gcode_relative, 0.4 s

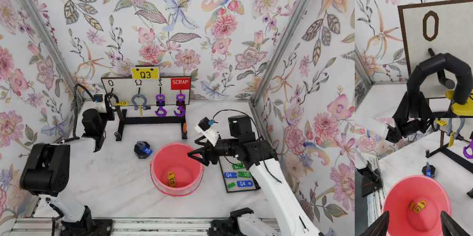R 214 -123 297, 26 83 -49, 88 -42 -24, 69. L 508 291 228, 100 3 -5, 3 -100 -8, 14. Camera -130 -55 880, 64 0 -77, 0 -100 1

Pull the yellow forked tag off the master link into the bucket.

T1 G91 G1 X0.0 Y0.0 Z0.0 A0.0 B0.0 C0.0 S69.7
T2 G91 G1 X-21.5 Y1.0 Z2.4 A0.0 B-0.4 C0.3 S0.0
